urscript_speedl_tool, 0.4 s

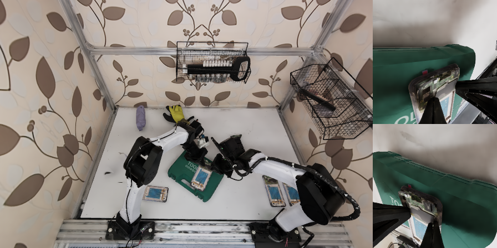R 125 822 391, -49 85 21, 74 53 -41, 0. L 76 820 416, 48 83 -28, 73 -55 -39, 0. Camera 899, 0 77 63, 100 1 0

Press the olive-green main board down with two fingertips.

speedl(in_tool([-0.001, 0.011, 0.009, 0.01, 0.00, -0.01]), a=5) # right
rq_move(255) # right
speedl(in_tool([-0.002, -0.002, 0.002, 0.00, 0.00, 0.00]), a=5) # left
rq_move(255) # left
